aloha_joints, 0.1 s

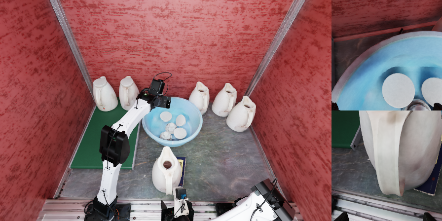R joints 112 98 75 -71 54 109, 13 20 170, 77 27 -58, 20 -96 -19, 67. L joints -25 123 120 -41 -8 -10, 535 69 221, 70 -18 -69, -23 -97 2, 89. Camera -125 66 867, 67 -3 -74, -2 -100 3
[-0.440, 2.148, 2.095, -0.715, -0.133, -0.173, 0.99, 1.962, 1.714, 1.315, -1.241, 0.939, 1.898, 0.74]

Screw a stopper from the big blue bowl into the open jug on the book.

[-0.457, 2.213, 2.110, -0.788, -0.140, -0.196, 1.00, 1.962, 1.714, 1.315, -1.241, 0.939, 1.897, 0.75]
